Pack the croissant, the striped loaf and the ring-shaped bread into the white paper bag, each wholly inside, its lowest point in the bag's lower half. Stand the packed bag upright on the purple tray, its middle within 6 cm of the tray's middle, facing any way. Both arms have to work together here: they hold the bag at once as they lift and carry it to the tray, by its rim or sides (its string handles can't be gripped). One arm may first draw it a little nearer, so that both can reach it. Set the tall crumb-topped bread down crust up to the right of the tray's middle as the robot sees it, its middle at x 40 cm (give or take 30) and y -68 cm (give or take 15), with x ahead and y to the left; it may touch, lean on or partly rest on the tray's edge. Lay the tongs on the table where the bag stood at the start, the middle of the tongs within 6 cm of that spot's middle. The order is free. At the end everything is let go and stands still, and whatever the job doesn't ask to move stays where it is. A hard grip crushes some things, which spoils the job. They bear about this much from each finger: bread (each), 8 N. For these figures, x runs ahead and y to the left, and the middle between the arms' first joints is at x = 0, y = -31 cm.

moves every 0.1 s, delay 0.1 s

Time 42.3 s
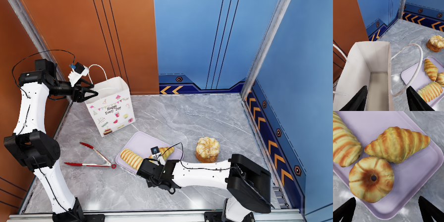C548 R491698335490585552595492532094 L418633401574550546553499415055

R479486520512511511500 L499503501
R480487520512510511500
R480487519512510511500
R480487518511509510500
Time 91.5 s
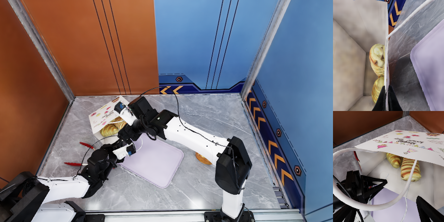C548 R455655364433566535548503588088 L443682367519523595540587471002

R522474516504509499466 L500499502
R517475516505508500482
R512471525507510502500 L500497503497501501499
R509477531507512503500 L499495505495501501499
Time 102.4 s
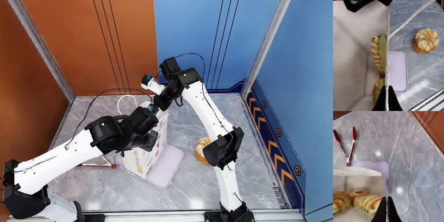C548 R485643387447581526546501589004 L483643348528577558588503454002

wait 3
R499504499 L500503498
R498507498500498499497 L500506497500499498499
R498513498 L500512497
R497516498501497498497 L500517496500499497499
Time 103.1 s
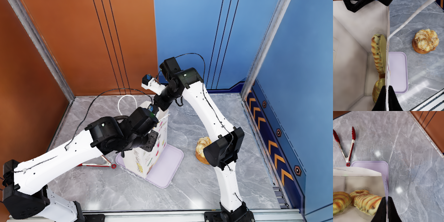C548 R485643387448581526546501589004 L484643348528576558588503453002

R498518499501498498497 L499518497500499497499
R497518500501497499497 L499517498
R498515501 L499514499499499499499
R498516501 L498514499
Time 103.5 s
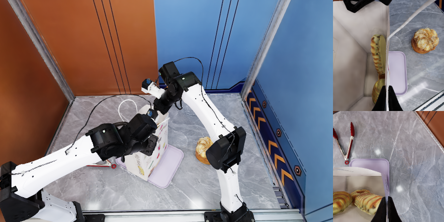C548 R485647385449582526546501589005 L484648347531575558588500453002

R497517502 L498514500497498501499
R496516503500497499497 L497514500497497501499
R496515502499497499537 L496512500497497501539
R496515502499497499537 L496512500497497501539
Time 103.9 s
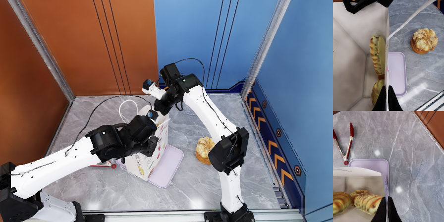C548 R486648386449581528548500588010 L485648347532574559588499453008

R496516498499493498524 L493516498496498504525
R498517494499490496500 L486521497495499509500
R499514492499489495500 L484517497495500510500
R498508493500489496500 L486510497497501509500
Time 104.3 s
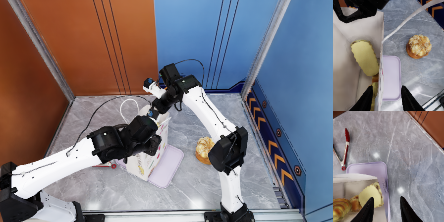C548 R485649388449581530553502585040 L487647347535572560589494455039

R499496493502489498500 L488495497500501507500
R499484493503490500500 L489483496503501505500
R500467493507490506500 L488465495508501502500
R501456493511491512500 L486451496514500499500
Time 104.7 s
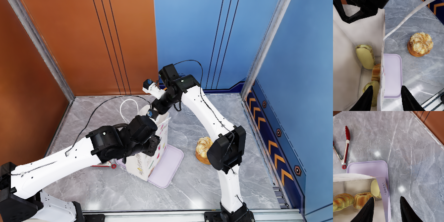C548 R485649388448581528552503585040 L486646347535572560589495454039

R503456489512491515500 L482456499513498499500
R507449489515492517500 L479467505509496501500
R509448489516492515500 L474482514503492504500
R508454490515492511500 L470493519499489506500
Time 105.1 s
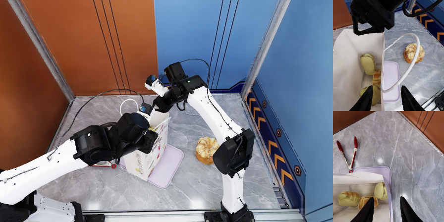C548 R486643386439573531551507586040 L484634345539563567589494454039

R516464486512492507500 L460500524495484507500
R525474482509493504500 L456505525492482507500
R527479481508493502500 L461508520491484507500
R530478477509492501540 L460510517490483507500
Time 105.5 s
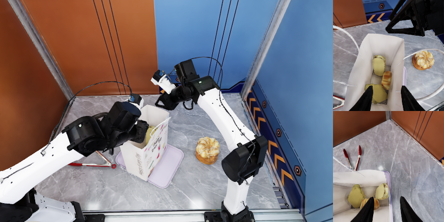C548 R491636385433566534551507586040 L474631353529565570595492468039

R531478472509491500540 L458510514488483506500
R535483466508491499536 L453510515487481505500
R537485463507491499516 L449509513486480504500
R529488465507490499509 L452510508486481504500
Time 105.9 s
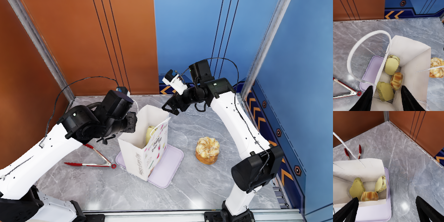C548 R502632380432564536552507585090 L462631359515571569599491488039

R520490469507490499500 L456510504486482503500
R509493477506490498500 L459513501486483503500
R504496483505491498500 L460514500487483503500
R502495487505491498500 L463519501487482503540
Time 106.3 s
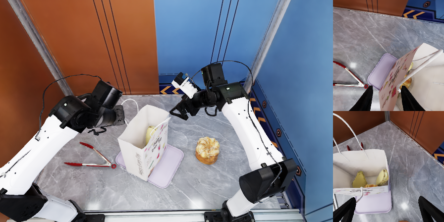C548 R508630375432563537551506586094 L449632363503577564599488509039

R502495488505492498500 L466522503488482503540
R502495488505492498500 L469530506488480502537
R502495489506492498500 L469536508489478502517
R502494490506493498500 L468543508489477503509
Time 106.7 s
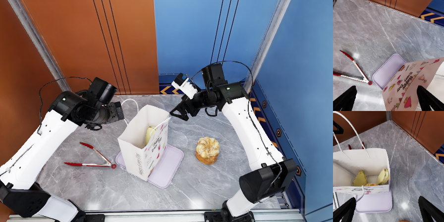C548 R508631374431563535550506587094 L440636366493581558595487529090

R501495492505494498500 L468546509489476503500
R500497495504496498500 L467544510491475504500
R500499499502498499500 L466542509493474504500
L464541506494474505500
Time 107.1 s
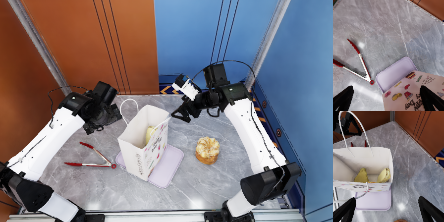C548 R509629371430563534545502589094 L432649369482586548585489552094

L462541503494474505500
L461541500494474505500
L461541498494475506500
L468533496494480506500
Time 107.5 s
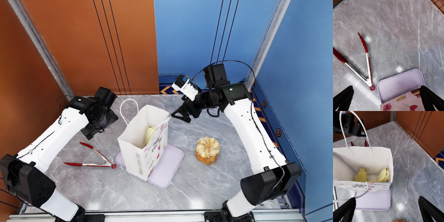C548 R509629371430563534544501590094 L423661371472588539569491572094

L473534493494482507500
L477537490495483507500
L481544483494484508500
L484548479494485508500
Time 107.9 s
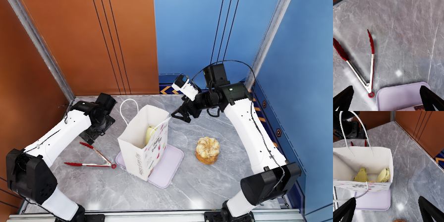C548 R509629371430563534544501590094 L418671370465588532555492583094

L487547478495487508500
L488534483496490507500
L489531482497491508500
L488528481497491508500
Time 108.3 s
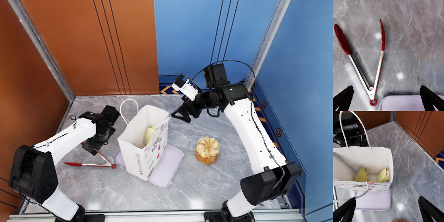C548 R509629371430563534545501590094 L416684365460588525544494590094

L487531476496492509500
L487527477495493509500
L488521481495494509500
L488516483496495508500
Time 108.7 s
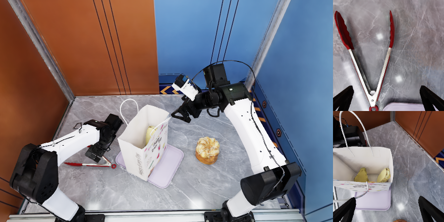C548 R509629371430563534545501589094 L416693361457587524537494593094

L487514483495496508500
L486513482494497509500
L487510483494498509500
L487510483493498509500
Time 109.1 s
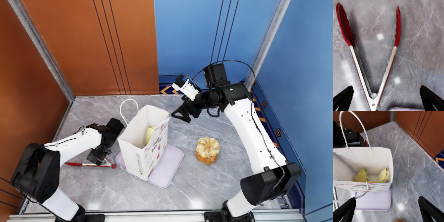C548 R509629371430563534545501589094 L415696359455586523533492594094

L487510482493498509500
L486510482493498509500
L486508483492499509500
L487506485492500508500
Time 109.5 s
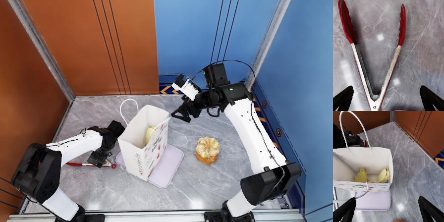C548 R509629372430562534545501589094 L415699358454586523531491595094

L487504486492501508500
L487504486492501508500
L487503486492501508500
L487502486492501508500
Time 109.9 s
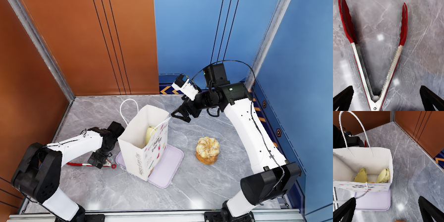C548 R509629372430562534545501589094 L415699358454586523530491595094

L488502486492501508500
L491502487492501506500
L493501491494501504500
L496500494496500502500
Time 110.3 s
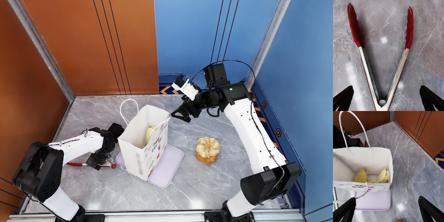C548 R509629372430562534545501589094 L413700355449584519531497595094

L499499497
hold
hold
L501500503
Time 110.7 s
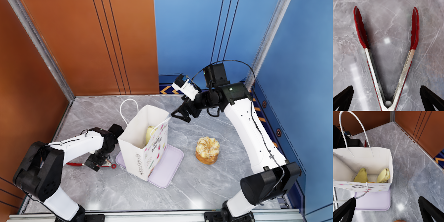C548 R509629372430562534545501589094 L412700353448584516531501595094

L501500503
L502499503
L502499503
L502499503
L502499503
L502499503
L502504504
L503509504502501499500
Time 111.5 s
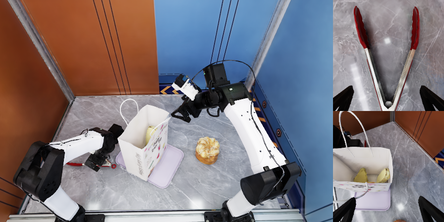C548 R509629372430563534545501589094 L412700353448584516531501595094

L502518504
L500525503
L494529501500502500500
L491530502
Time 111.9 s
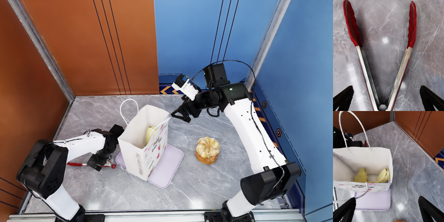C548 R509629372430563534545501589094 L413704355449584518532499595094

L486522505
L483517507
L483511507
L484508505
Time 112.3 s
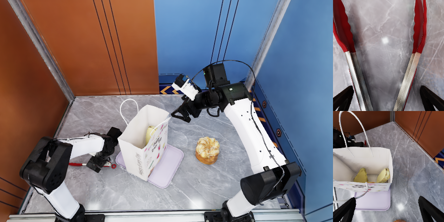C548 R509629372430563534545501589094 L409710357449584519532498595094

L488506502
L492506499
L495505497498501501483
L496505495498501501483
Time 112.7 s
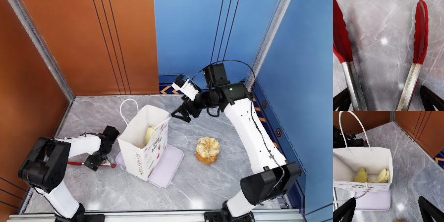C548 R509629372430563534545501589094 L406711359449584520533498594091

L496505495498500501460
L496505495499500500464
L496505495499500500460
L497504494498500500463
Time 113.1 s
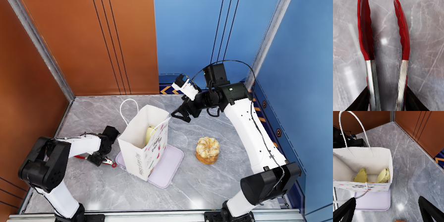C548 R509629372430563534545501589094 L405711359449584520533498594041

L499502496499500500465
L500502496498500500481
L500501497499500500481
L500501497499500500481
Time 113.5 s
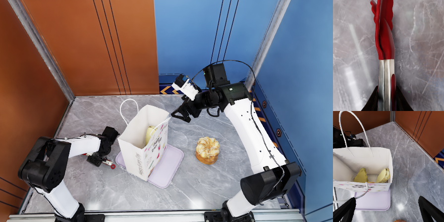C548 R509629372430563534545501589094 L405712359449584520534498594020

L500494498
L501486499
L502477502498502499490
L503467508499504497490
L507465522500509495490
L508468531501514493490
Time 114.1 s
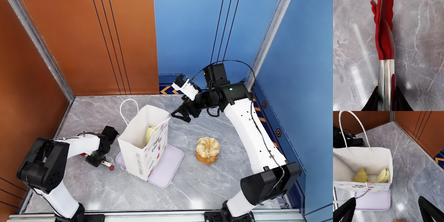C548 R509629372430563534545501589094 L404709357450585516535504593020

L510479537499519493490
L511487540498523492490
L512491545499526492490
L513495549500527493490
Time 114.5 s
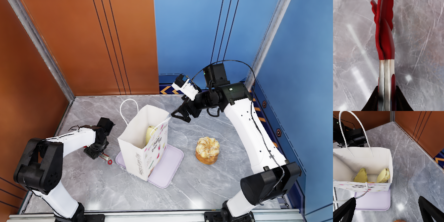C548 R509629372430563534545501589094 L405705365458589519550505587020

L513495551502528493490
L513492554504529494490
L511488557507530494490
L510486558509530495490
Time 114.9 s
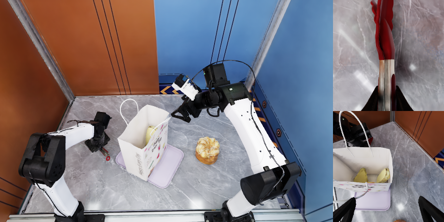C548 R509629372430563534545501589094 L407707374469592523570505571020

L508485559510530496490
L508484559511530497490
L507483559513531498490
L506482559514531499490
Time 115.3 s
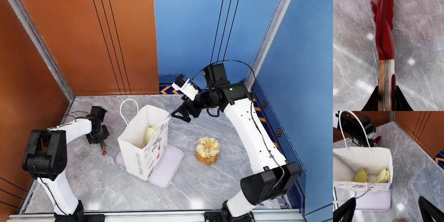C548 R509629372430563534545501589094 L406707386480593531586502551020

L505480558515531500490
L504478558516529501490
L505477549515522501490
L505479546516519501490
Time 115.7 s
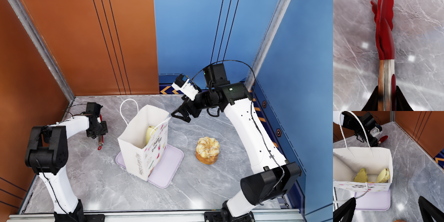C548 R509629372430563534545501589094 L405707396489592539596500527019

L504481543516517501490
L503482541515515500490
L502484537514511500490
L503484534514508500490
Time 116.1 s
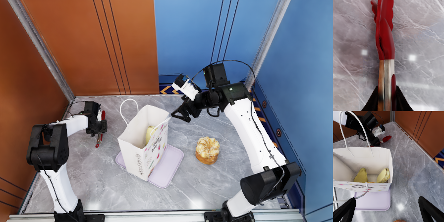C548 R509629372430563534545501589094 L405708400494590543599501513019

L505485532513506499490
L505487531513505499490
L504489529512504499490
L503489527512504499490
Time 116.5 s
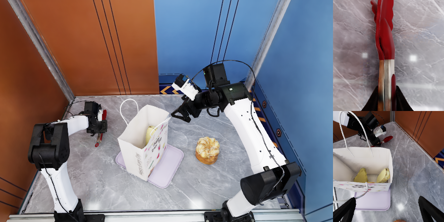C548 R509629372430563534545501589094 L405709403495589545600501508019

L503489525511503499490
L503489523510502498490
L503488521510502498490
L503487520509502498490
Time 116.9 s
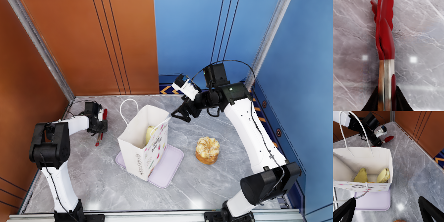C548 R509629372430563534545501589094 L405710404495588547600502507019

L503487519509501498490
L503488519509501498490
L503488519509501498490
L503488517508501499490
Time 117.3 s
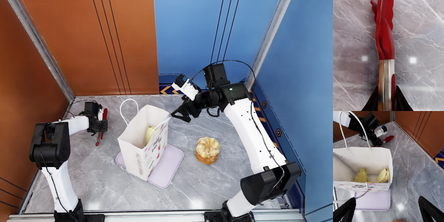C548 R509629372430563534545501589094 L405710405496587549600501506019

L502490514506501499490
L501491510504500500490
L500493508503500500490
L500494506
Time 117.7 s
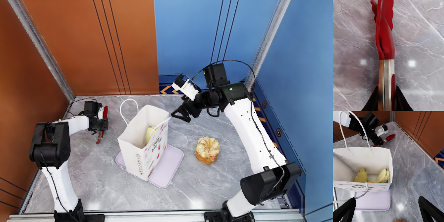C548 R509629372430563534545501589094 L405708408497585553600500505019

L500496503
hold
hold
hold
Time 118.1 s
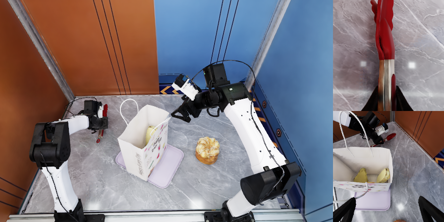C548 R509629372430563534545501589094 L405707409497584554600500505019

L500502499
L500505499
L500509499
L500512499
L500514499
L500513497
L500511496
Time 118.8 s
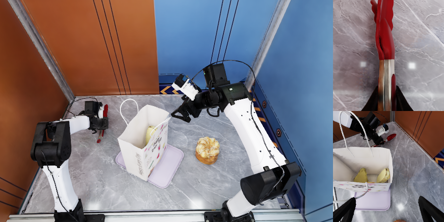C548 R509629372430563534545501589094 L405709410497584555600500505019

L500509495
L500508494499500500516
L500509493498500500516
L500510492498500500540
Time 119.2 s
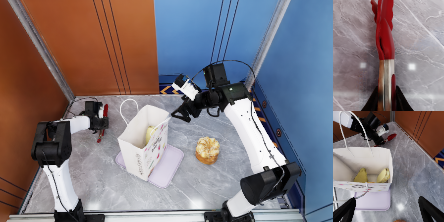C548 R509629372430563534545501589094 L405709412497583556600500506027

L500511490496500500534
L500511490496500500540
L500508492497500500532
L500507494497500500520
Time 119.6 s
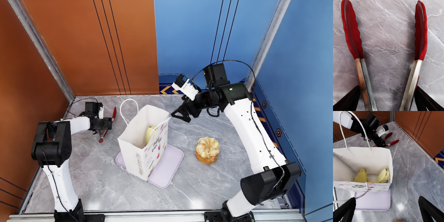C548 R509629372430563534545501589094 L405710411497583556600499505082

L500504496498500500506
L500498497
L500495496
L500487493
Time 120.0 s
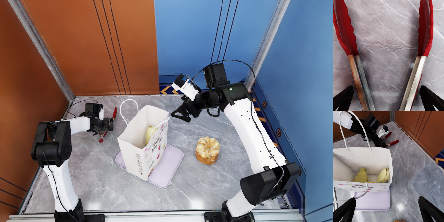C548 R509629372430563534545501589094 L405711410497584555600499505094

L500480491
L500470491
L500459493
L500443493504500500500
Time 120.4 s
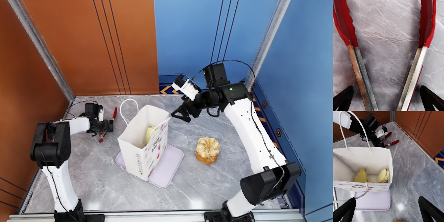C548 R509629372430563534545501589094 L405710406498586551600500505094

L500433491504500500500
L500421489503500500500
L500412488504500500500
L500432490503500500500
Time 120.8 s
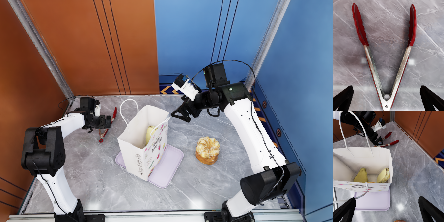C548 R509629372430563534545501589094 L405695403498585552600500505094

L500458491
L500482492
L500492495
L500490499
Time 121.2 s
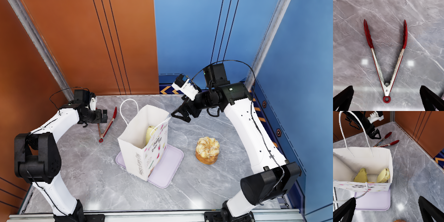C548 R509629372430563534545501589094 L405684401497585553600500505094

L500488501
L500487503503500500500
L500487503504500500500
L500488503504500500500
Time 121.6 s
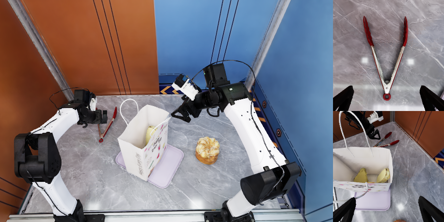C548 R509629372430563534545501589094 L405684401498586552600500505094

L500491502
L500493502
L500496502
L500498502
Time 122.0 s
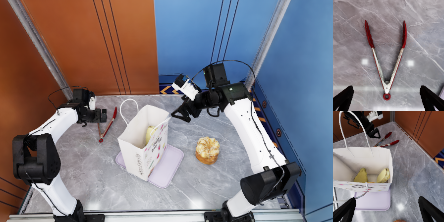C548 R509629372430563534545501589094 L405681401497584554600500505094

L500499502
hold
hold
hold
